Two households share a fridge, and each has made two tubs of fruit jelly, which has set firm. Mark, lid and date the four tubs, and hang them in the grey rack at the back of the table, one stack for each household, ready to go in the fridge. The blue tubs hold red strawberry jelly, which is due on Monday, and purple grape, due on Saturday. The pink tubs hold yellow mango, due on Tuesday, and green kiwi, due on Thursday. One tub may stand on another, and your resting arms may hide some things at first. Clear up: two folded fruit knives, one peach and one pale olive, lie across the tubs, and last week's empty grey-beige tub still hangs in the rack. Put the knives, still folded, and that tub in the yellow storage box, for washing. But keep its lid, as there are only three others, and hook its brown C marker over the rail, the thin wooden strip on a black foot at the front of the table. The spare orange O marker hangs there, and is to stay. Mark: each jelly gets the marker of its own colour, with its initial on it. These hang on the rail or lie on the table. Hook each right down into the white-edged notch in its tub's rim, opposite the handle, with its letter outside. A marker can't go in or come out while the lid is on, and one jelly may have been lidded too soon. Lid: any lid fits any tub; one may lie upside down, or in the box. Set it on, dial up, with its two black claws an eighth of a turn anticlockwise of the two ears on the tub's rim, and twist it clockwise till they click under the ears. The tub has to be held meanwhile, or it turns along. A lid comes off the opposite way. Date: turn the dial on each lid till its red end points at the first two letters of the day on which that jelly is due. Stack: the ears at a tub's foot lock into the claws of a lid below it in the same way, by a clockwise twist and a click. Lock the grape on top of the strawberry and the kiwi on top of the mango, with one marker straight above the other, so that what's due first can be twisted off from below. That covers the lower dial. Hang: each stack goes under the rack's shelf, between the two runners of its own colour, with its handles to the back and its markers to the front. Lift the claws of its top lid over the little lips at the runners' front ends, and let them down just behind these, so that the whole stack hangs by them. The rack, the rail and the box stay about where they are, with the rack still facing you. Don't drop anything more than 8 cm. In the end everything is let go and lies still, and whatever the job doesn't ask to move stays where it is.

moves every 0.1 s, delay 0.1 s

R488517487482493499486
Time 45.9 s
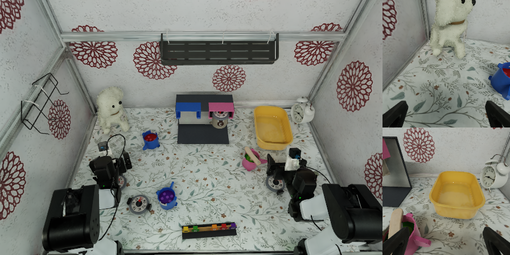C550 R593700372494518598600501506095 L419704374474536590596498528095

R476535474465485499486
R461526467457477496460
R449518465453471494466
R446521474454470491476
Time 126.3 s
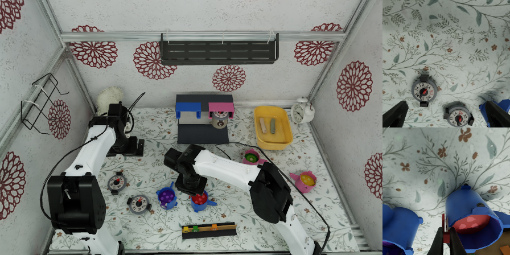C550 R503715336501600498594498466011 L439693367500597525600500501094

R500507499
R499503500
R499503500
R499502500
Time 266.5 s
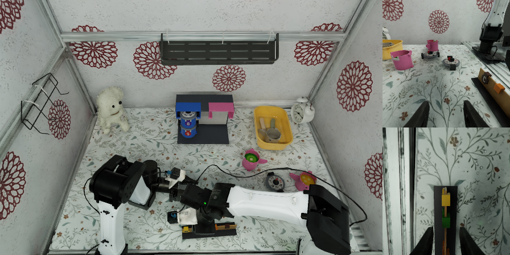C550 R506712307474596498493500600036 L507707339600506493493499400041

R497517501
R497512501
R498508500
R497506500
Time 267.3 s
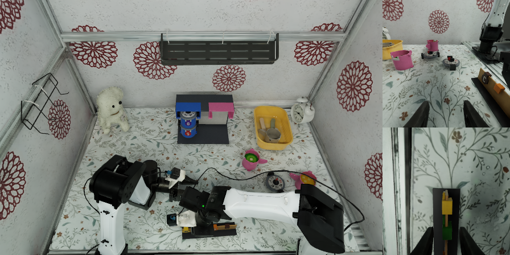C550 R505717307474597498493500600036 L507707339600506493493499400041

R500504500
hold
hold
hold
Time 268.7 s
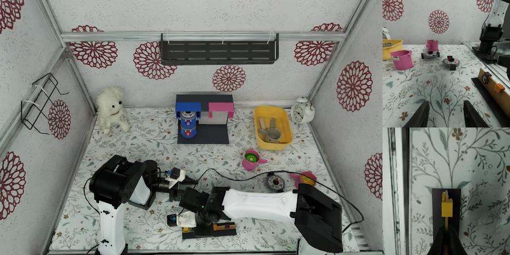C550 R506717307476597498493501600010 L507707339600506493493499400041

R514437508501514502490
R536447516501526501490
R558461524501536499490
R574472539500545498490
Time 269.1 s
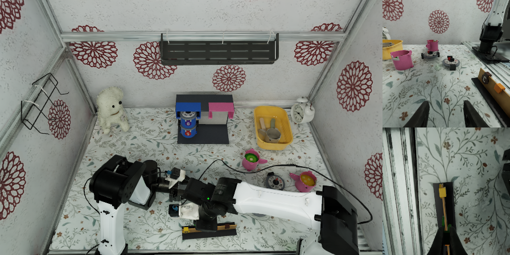C550 R509702309472596501507501600010 L507707339600506493493499400041

R581479547500550498490
R573480559501552499490
R566480564502553500490
R558488568501552499490
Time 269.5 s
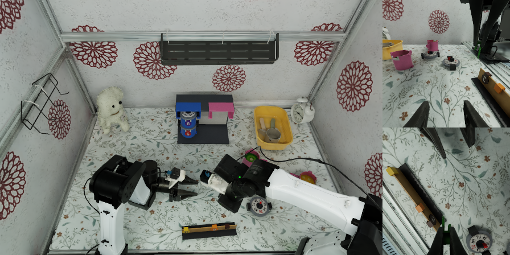C550 R532695325477596513555502583011 L507707339600506493493499400041

R553493572500552498490
R545494577500551498490
R541495578500550497490
R535495579501549498490
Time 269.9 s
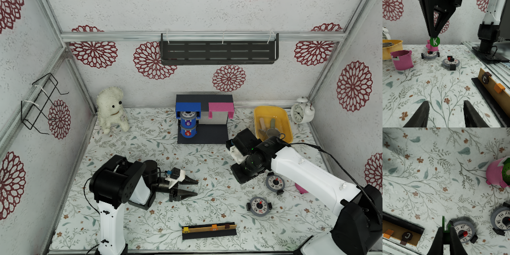C550 R548695348488597521591502542011 L507707339600506493493499400041

R531494580502548498490
R523500575503542499490
R517506568503537499490
R511516543503527499490
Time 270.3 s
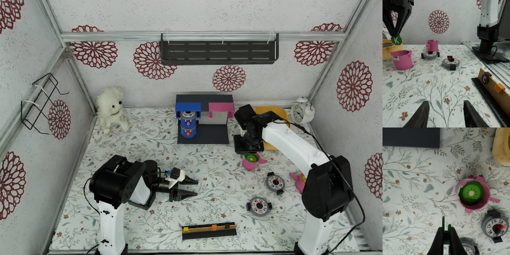C550 R554696374498597524600502498011 L507707339600506493493499400041

R508522525503519499490
R509519507501511498490
R509515502501506497490
R508509502501503497490
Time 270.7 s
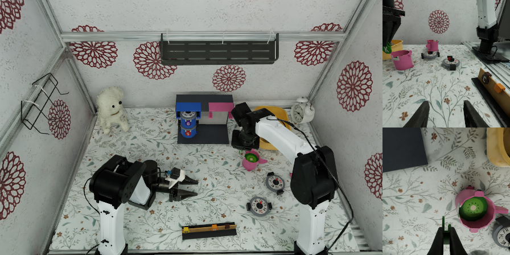C550 R555703381502597523598503481010 L507707339600506493493499400041

R508505503501502497490
R507501505502502497490
R507500505502502497490
R507500505502501497490
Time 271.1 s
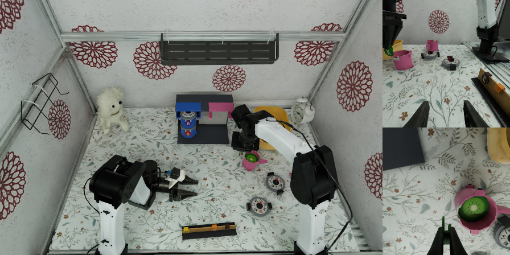C550 R555704380502597523598502480011 L507707339600506493493499400041

R507500505502501497490
R506500504502501497490
R505501503
R504501502
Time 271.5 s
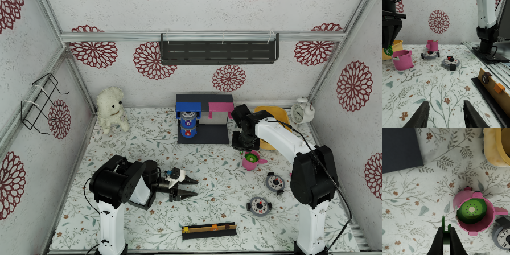C550 R556704381504597524598501479011 L507707339600506493493499400041

R502501500
R501502499
hold
hold
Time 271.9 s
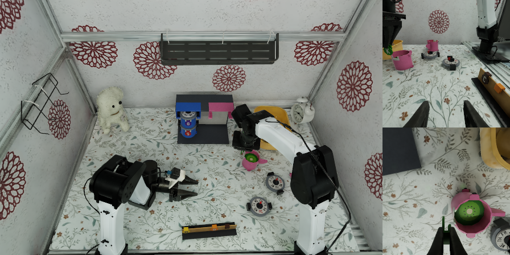C550 R557704381506597525598500479011 L507707339600506493493499400041

hold
hold
R504506503501500501490
R510512506502501502490
R511516502501501501490
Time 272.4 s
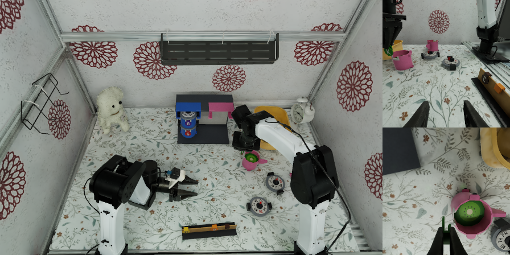C550 R558706381506597525598500478011 L507707339600506493493499400041

R508513499500500501490
R501504500
R497498501
R497494502
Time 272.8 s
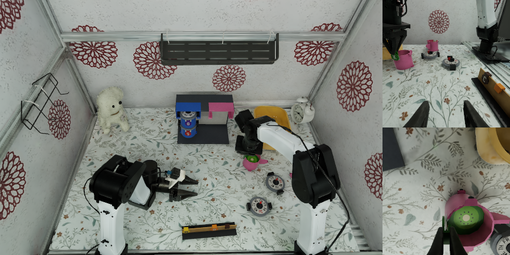C550 R561711381507597523597499476011 L507707339600506493493499400041

R497494502
R497494501
R497495501
R497495501
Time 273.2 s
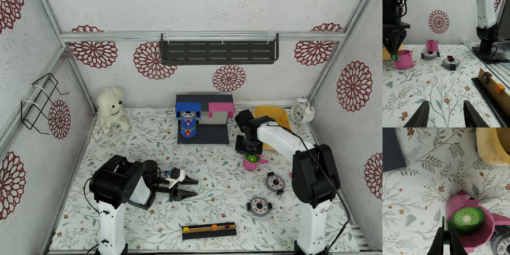C550 R561711381507597523597499476011 L507707339600506493493499400041

R497495501
R498495501
R498495501
R499495501
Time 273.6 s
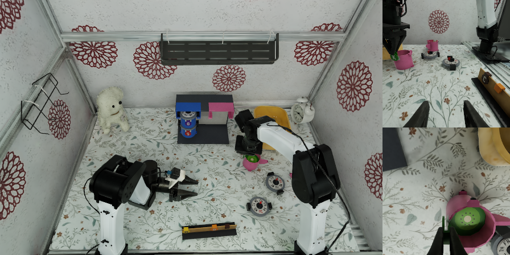C550 R561711381506597523597499478011 L507707339600506493493499400041

R499495501
R499495501
R500495501
R500495501
R500496501
R500497501
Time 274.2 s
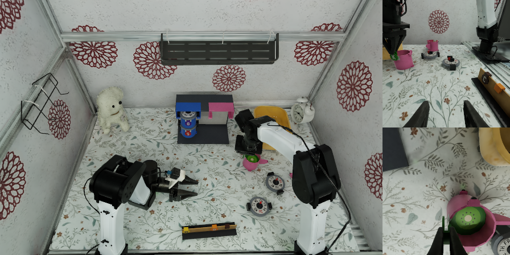C550 R561711381505597524597500478011 L507707339600506493493499400041

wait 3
R502500500
R503501500
R503501500
R502501500
R501501499
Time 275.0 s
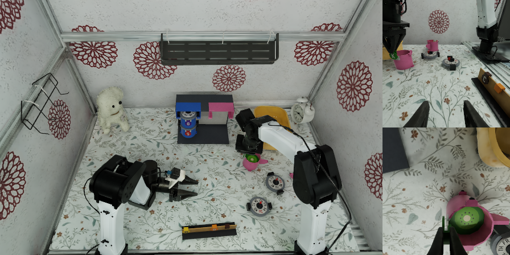C550 R561710381505597524597500477011 L507707339600506493493499400041

R501502499
R501502499
R501502499
R501502498
R501502498
R501502498
